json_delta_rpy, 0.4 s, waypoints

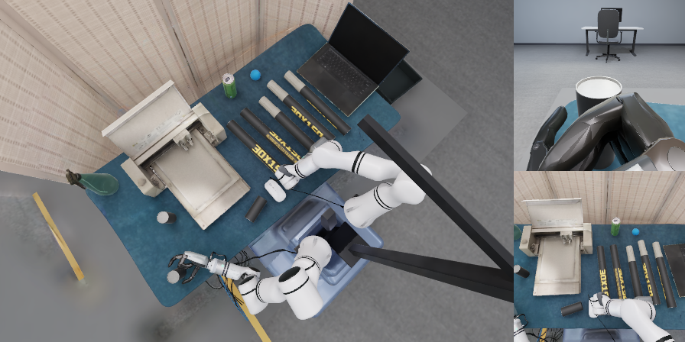R 288 -235 31, 47 -1 -88, 6 -100 4, 63, tips -28 87 125, -37 140 139, -36 83 85, -46 84 66, -63 80 59. L 256 568 79, -6 98 -19, 100 6 0, 80, tips 9 79 131, 20 148 144, 23 80 81, 36 84 68, 53 80 60. Camera 188 199 1258, 15 -13 -98, -65 -76 0

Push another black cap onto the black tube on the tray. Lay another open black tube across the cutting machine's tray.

{"right": {"position": {"x": 0.0, "y": 0.1, "z": -2.0}, "grip": 0.57, "thumb": {"thumb_x": 0.2, "thumb_y": 0.8, "thumb_z": -0.6}, "index": {"index_x": -0.1, "index_y": -1.8, "index_z": -0.1}}, "left": {"position": {"x": -0.2, "y": 2.5, "z": 0.8}, "rotation": {"roll": 0.7, "pitch": 0.2, "yaw": -0.2}, "grip": 0.25, "thumb": {"thumb_x": -1.5, "thumb_y": 11.2, "thumb_z": -9.6}, "index": {"index_x": 1.1, "index_y": -17.4, "index_z": -0.1}}}
